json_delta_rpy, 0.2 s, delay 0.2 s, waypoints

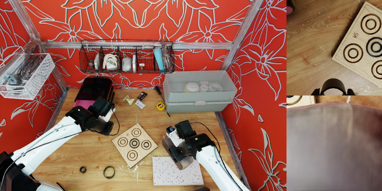R 208 -226 129, 23 12 -97, 52 -85 2, 65. L 298 129 193, 34 -10 -94, -36 -93 -3, 30. Camera -74 -65 877, 66 2 -75, 2 -100 -1

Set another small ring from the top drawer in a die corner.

{"right": {"position": {"x": -1.7, "y": 1.0, "z": -6.4}, "rotation": {"roll": 0.3, "pitch": 1.8, "yaw": 1.4}, "grip": 0.26}, "left": {"position": {"x": -21.6, "y": -47.1, "z": -33.4}, "rotation": {"roll": -2.6, "pitch": -2.2, "yaw": -11.4}, "grip": 0.26}}
